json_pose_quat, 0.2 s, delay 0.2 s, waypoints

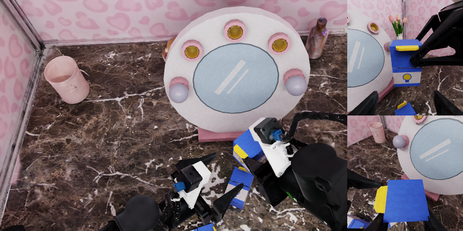R 266 -51 215, 66 55 -51, 65 -76 2, 47. L 241 11 177, 64 -77 -2, -77 -64 0, 75. Camera 4 1 856, 47 15 -87, 7 -99 -13
{"right": {"position": [0.266, -0.051, 0.215], "rotation": [0.163, -0.815, -0.303, -0.466], "gripper": 0.047}, "left": {"position": [0.241, 0.011, 0.177], "rotation": [0.295, 0.646, -0.303, 0.635], "gripper": 0.075}}

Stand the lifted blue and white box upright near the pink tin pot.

{"right": {"position": [0.266, -0.051, 0.216], "rotation": [0.163, -0.814, -0.303, -0.468], "gripper": 0.045}, "left": {"position": [0.248, 0.004, 0.178], "rotation": [0.293, 0.650, -0.301, 0.633]}}
